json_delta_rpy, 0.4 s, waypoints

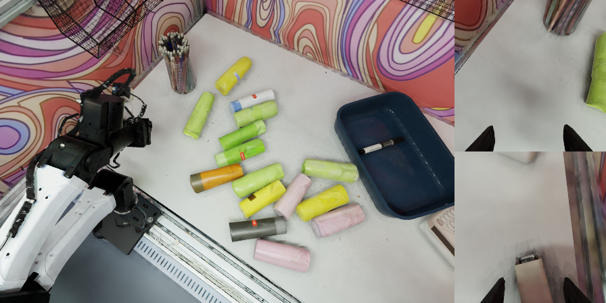R 188 -501 24, 60 -2 -80, -3 -100 0, 53. L 179 378 114, 60 33 -73, 49 -87 1, 59. Camera 42 -5 699, 32 22 -92, 55 -84 -1

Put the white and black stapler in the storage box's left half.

{"right": {"position": {"x": -0.9, "y": -2.8, "z": -5.0}, "rotation": {"roll": -0.2, "pitch": 1.5, "yaw": -1.1}, "grip": 0.54}, "left": {"position": {"x": 0.0, "y": -0.1, "z": 0.0}, "grip": 0.66}}
